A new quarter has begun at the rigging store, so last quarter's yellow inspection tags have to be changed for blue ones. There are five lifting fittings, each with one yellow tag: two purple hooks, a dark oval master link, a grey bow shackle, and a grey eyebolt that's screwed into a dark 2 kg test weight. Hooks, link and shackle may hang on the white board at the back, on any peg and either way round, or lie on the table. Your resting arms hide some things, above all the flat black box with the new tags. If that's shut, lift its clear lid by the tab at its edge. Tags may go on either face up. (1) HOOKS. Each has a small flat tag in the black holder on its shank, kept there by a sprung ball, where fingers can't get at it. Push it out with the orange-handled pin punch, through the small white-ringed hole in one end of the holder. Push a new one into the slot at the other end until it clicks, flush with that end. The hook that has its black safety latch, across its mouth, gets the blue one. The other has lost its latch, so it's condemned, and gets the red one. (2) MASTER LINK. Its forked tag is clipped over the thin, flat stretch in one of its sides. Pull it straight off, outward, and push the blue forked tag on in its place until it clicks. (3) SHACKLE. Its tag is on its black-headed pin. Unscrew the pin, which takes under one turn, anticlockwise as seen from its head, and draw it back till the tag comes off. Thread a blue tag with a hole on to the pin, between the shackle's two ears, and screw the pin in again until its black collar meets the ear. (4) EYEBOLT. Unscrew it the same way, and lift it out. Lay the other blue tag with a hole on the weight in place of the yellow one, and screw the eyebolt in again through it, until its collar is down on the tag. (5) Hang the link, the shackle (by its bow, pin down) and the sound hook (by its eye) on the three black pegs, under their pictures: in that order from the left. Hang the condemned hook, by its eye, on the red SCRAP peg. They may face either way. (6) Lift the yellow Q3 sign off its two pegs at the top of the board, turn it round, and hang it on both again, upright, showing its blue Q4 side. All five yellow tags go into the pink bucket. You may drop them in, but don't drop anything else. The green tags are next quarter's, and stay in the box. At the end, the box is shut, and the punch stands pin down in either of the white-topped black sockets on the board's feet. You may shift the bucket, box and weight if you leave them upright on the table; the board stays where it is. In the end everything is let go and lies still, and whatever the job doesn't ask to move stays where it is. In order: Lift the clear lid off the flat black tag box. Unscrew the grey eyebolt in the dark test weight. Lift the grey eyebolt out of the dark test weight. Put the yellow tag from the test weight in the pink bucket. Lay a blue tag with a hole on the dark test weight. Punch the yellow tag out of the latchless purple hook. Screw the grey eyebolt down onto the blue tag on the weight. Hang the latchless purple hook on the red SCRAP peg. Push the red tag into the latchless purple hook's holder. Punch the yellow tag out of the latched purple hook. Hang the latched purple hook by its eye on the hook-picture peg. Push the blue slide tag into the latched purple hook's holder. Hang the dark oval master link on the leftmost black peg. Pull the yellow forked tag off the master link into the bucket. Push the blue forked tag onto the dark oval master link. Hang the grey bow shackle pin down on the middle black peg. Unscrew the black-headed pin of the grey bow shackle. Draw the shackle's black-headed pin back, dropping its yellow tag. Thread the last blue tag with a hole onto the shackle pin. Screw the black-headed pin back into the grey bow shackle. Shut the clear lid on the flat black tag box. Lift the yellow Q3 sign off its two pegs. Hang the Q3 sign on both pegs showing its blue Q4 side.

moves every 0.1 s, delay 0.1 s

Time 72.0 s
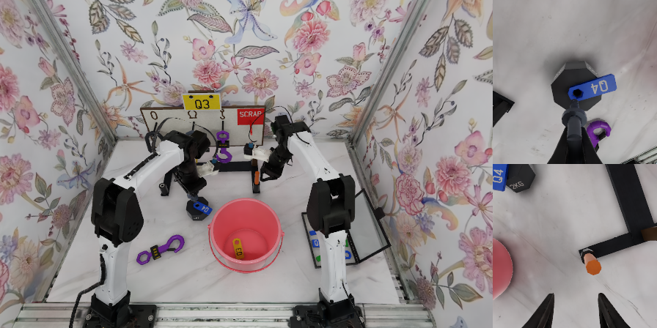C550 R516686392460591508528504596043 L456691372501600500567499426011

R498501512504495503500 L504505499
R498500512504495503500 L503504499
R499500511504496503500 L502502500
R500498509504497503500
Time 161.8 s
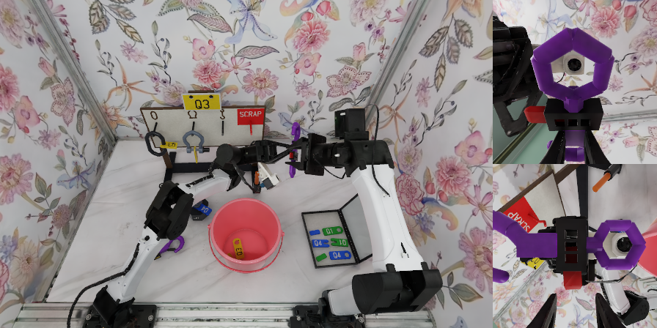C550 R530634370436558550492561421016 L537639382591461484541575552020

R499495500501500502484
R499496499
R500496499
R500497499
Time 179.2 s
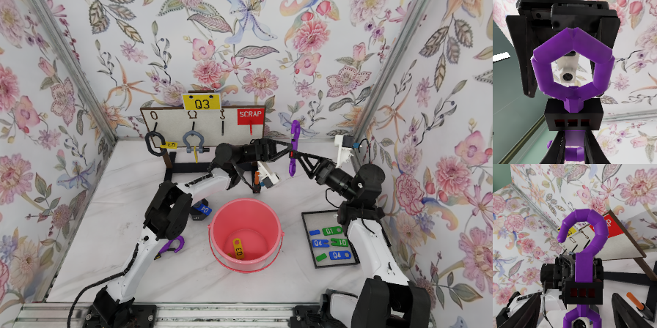C550 R542635372428492569547568556069 L536636381590460483542573554020

R507511489496498501500
R505510489496498501500
R506510490496498501500
R505511491495498502500
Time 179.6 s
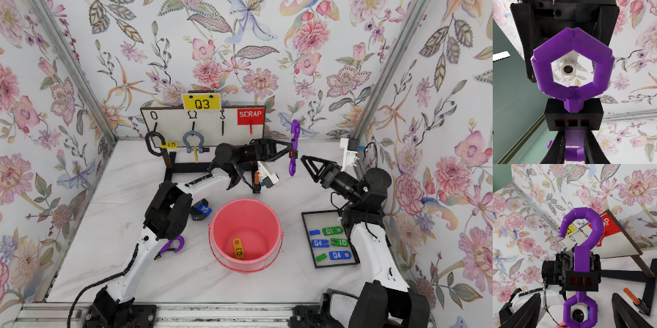C550 R544635369428493569547568556069 L536635381590460484542573554020

R505511492495498502500
R503511494495498502500
R501509496496498501500
R500509497496498501500
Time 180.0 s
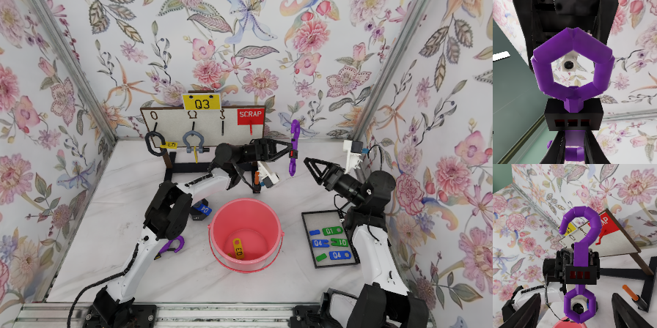C550 R546635368428493569547568556069 L536635381590460484542573554020

R500509497496498501500
R500509498496499501500
R500509498496499502500
R500508498496499502500
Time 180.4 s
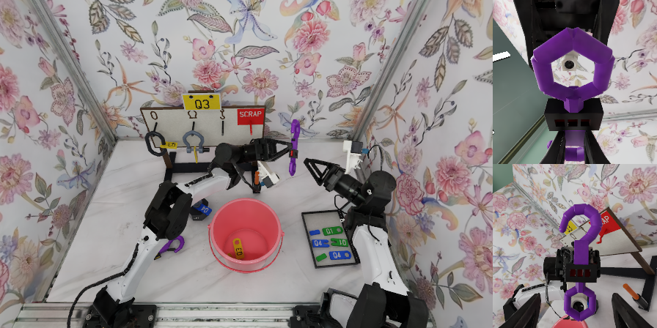C550 R545636367427493568546569556069 L536635381590459483543572554020

R500506499497500501500
R500502500
hold
hold
hold
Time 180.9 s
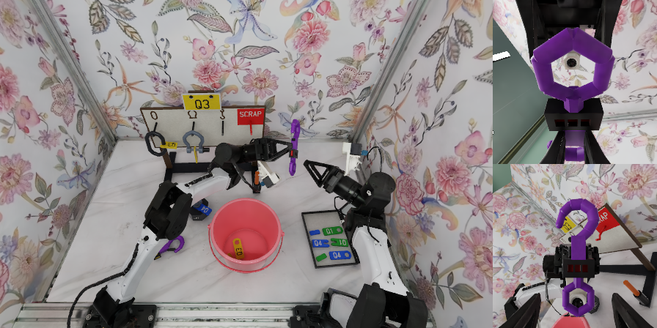C550 R545637367427494568545570555069 L536635381590460484543572554020

hold
hold
hold
hold
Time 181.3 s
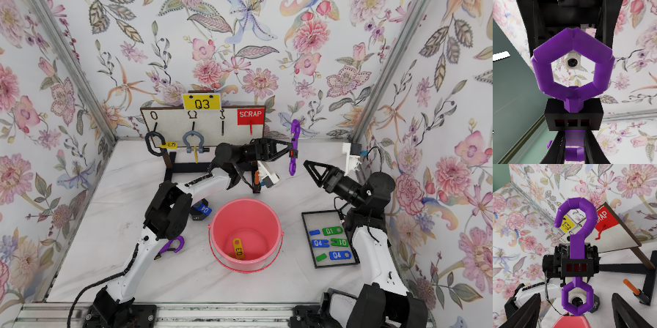C550 R545638367427494568545571554069 L536635381590460484542573554020

hold
L494495504497499498490
L488489508494498496490
L479480512488496492490
L471471515483494489490
L465465517480492486490
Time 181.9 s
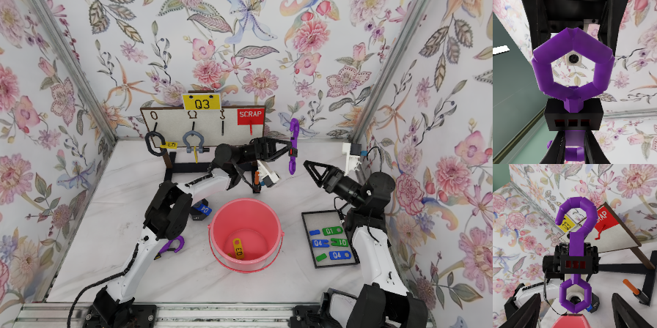C550 R545638367427494568545571554069 L535636383589456489543577547020

L459452515481491483490
L459445510482491480490
L461447506482491480490
L464456505481492480490
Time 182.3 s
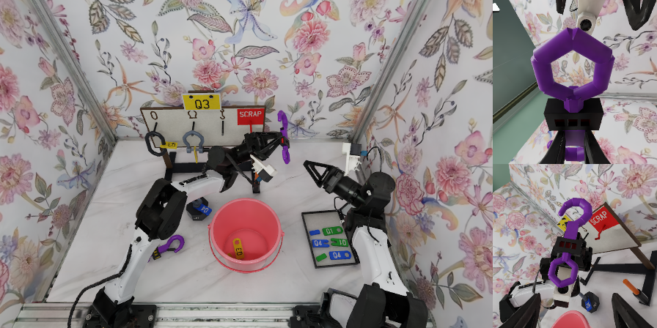C550 R545638367427494568545571554069 L527629388584446508549580534020

L466464505480492481490
L469471504480492481490
L471474502480492481490
L473476499481492481490
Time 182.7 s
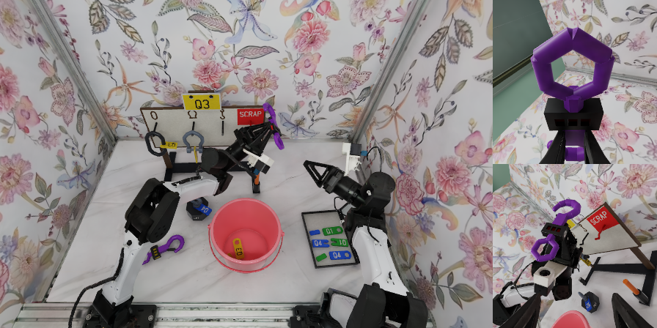C550 R545638367427494568545571554069 L519625393574440530556580522020

L475477495482492481490
L475479494482492481490
L475482494482492481490
L476487495481492481490
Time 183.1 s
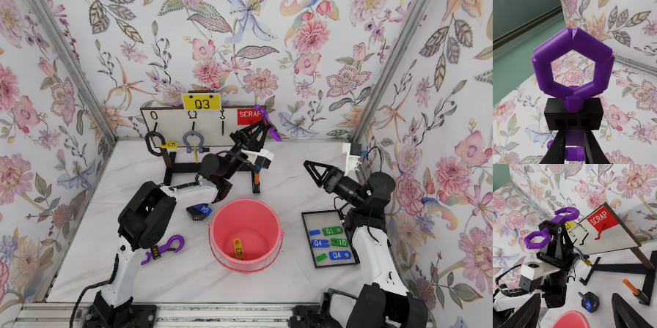C550 R545638367427494568545571554069 L515624393561438549566574511020

L478491496481493482490
L480497496480493482490
L481500496480493482490
L483503496480493482490
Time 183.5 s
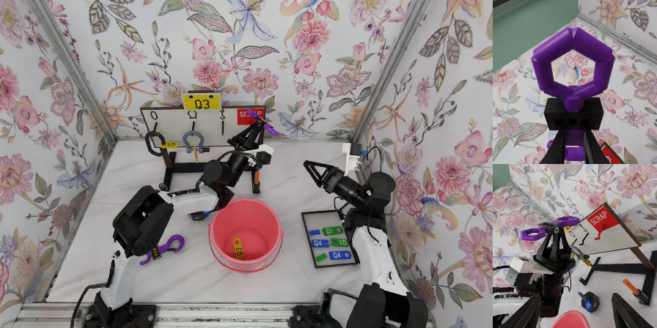C550 R545638367427494568545571554069 L512626393547443567576565503020

L484504495481493483490
L484507495481493483490
L484509495481493483490
L486511496481493482490
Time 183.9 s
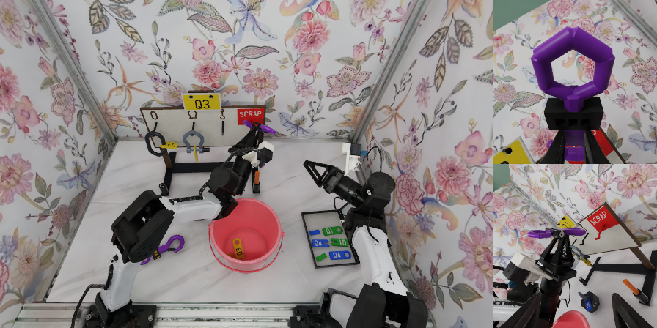C550 R545638367427494568545571554069 L510632393533454582584554497020

L487514497481493482490
L489516498481493482490
L490518498481494482490
L491519499481494482490
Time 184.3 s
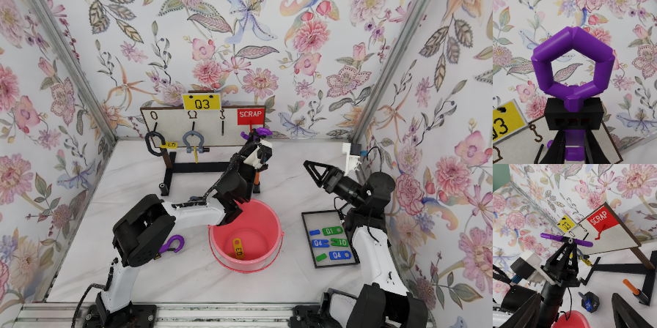C550 R545638367427494568545571554069 L508641393519469593591542495020

L492519500481494482490
L494519502482494481490
L496518504482494480490
L496521507482494480490
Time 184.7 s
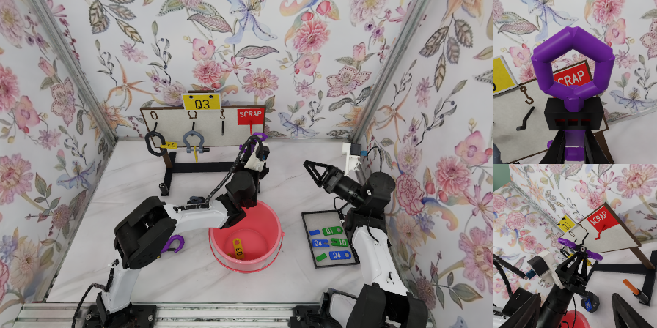C550 R545638367427494568545571554069 L507651394507488599596528497020

L497527509482494482490
L498524507486496487490
L500527507487497489490
L502529507488498491490
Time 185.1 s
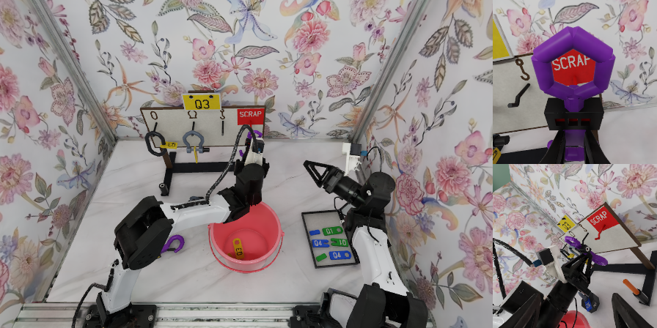C550 R545638367427494568545571554069 L506656396499502600599513500020

L504529508489499492490
L503527507490499493490
L502522507492499494490
L501518507494499495490
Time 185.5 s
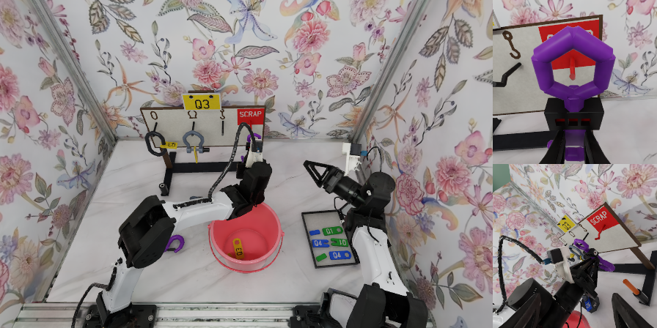C550 R545638367427494568545571554069 L507663397497512599600508502020

L500515507495499495490
L499514508495499495490
L499513508495499495490
L499512509496500495490
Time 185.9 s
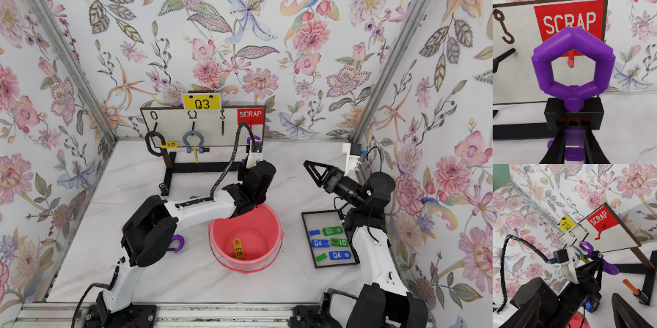C550 R545638367427494568545571554069 L507666398496517598600505503020

L499510507497500496490
L500509506498501497490
L501506505
L502504505
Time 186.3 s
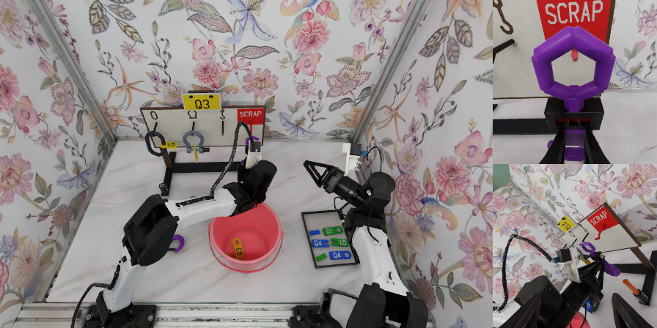C550 R545638367427494568545571554069 L507668398495520598600503505020

L502503505
L502502505
L501502505
L501501504
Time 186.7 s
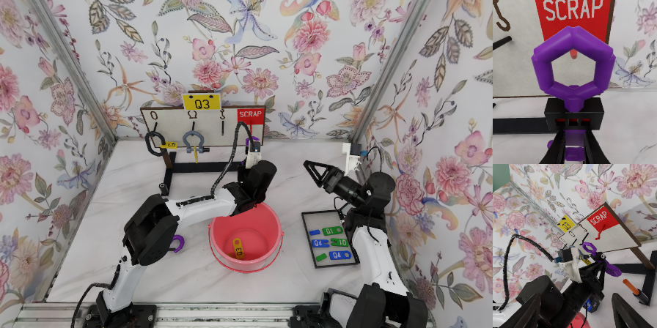C550 R545638367427494568545571554069 L507669399496521598600503504020

L501499502
L502497501
L501496500
L501497500
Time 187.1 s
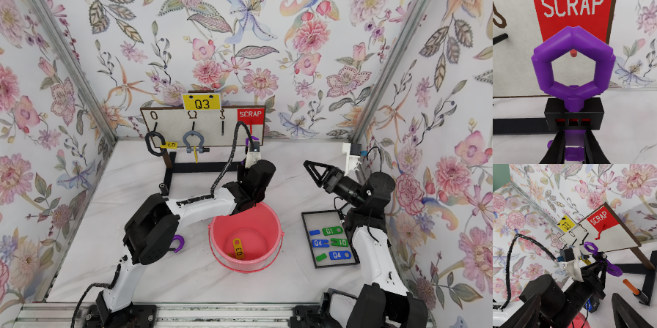C550 R545638367427494568545571554069 L507669400497521598600502503020

hold
hold
hold
hold
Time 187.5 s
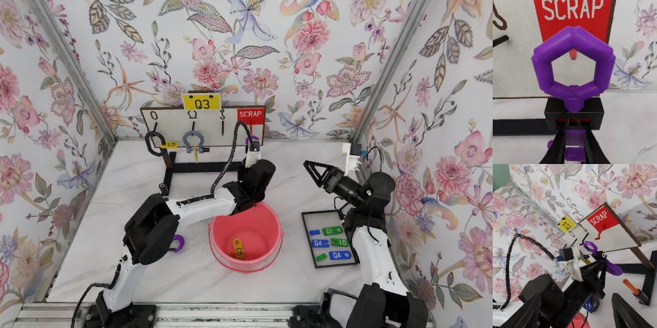C550 R545638367427494568545571554069 L507668400497520598600501503020

L500501503
L499501507
L499503515
L497504521
L497505523
L497505522
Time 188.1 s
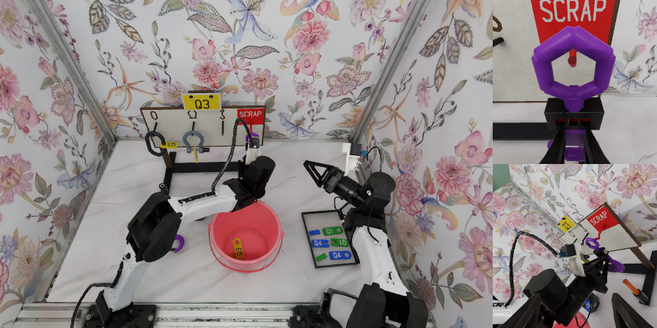C550 R545638367427494568545571554069 L507669405496519598600499504020

L499505519
L500505516499501503490
L501510511498502504490
L500515506498501504490
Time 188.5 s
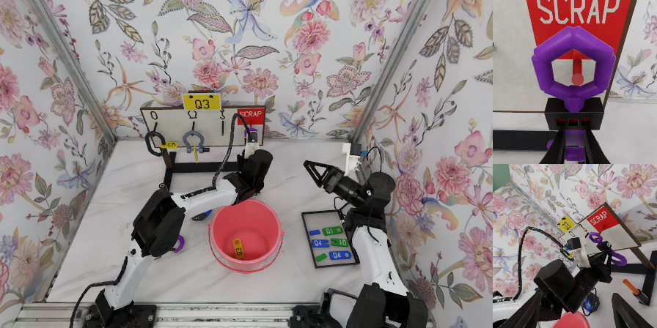C550 R545638367427494568545571554069 L507669411496519598600497505020

L500516502498501504490
L500515501498501504490
L499511501499501503490
L499509500499501503490
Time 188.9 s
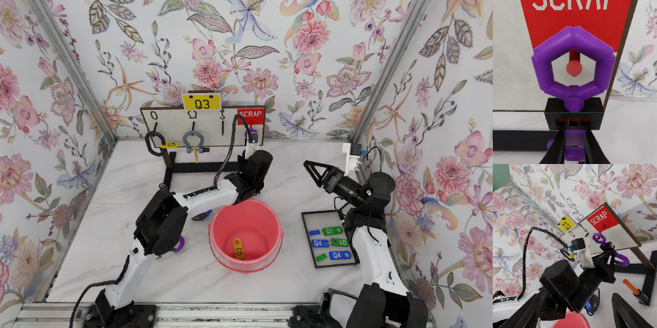C550 R545638367427494568545570554069 L507672412496520598600498504020

L499508500499501503490
L498509500499501504490
L498510500498501504517
L498510499498501504517
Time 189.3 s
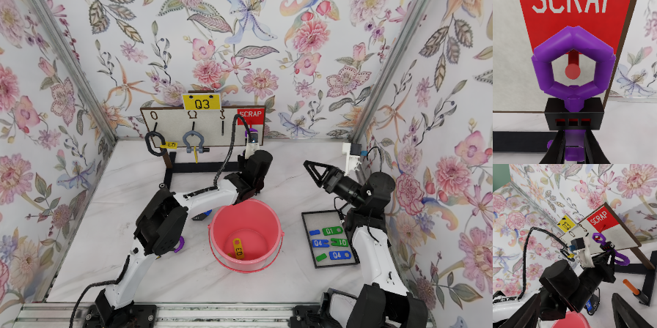C550 R545638367427494568545570554069 L507671412497519598600498504021

L498510499498500504515
L497510499498500504500
L498510499498500503500
L498508499498500503500
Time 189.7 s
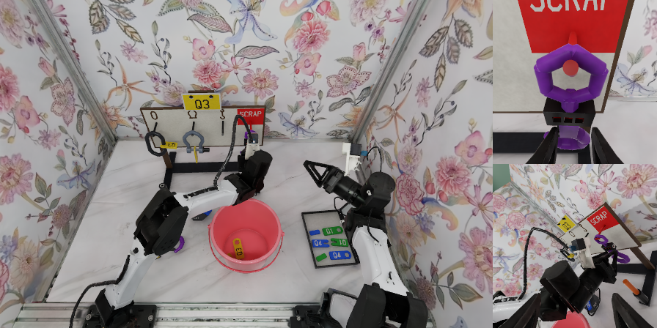C550 R545638367427494568545570554069 L507672412497519598600500503035

L500503490
L502500482
L503497476
L503485479
